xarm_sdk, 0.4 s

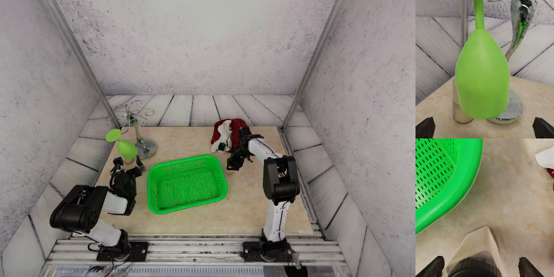R 403 -177 85, 15 39 -91, 93 -38 -1, 76. L 365 346 151, 95 32 -3, 33 -94 12, 95. Camera -139 -59 888, 67 1 -75, 0 -100 -1
right.set_servo_cartesian([403.2, -177.4, 84.8, -179.6, -25.1, 67.7])
right.set_gripper_position(677)
left.set_servo_cartesian([365.4, 346.2, 151.4, 104.8, -82.6, 94.2])
left.set_gripper_position(841)

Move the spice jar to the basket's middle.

right.set_servo_cartesian([400.4, -179.7, 73.5, -178.8, -24.0, 67.0])
right.set_gripper_position(317)
left.set_servo_cartesian([365.4, 346.2, 151.6, 104.4, -82.6, 94.6])
left.set_gripper_position(850)
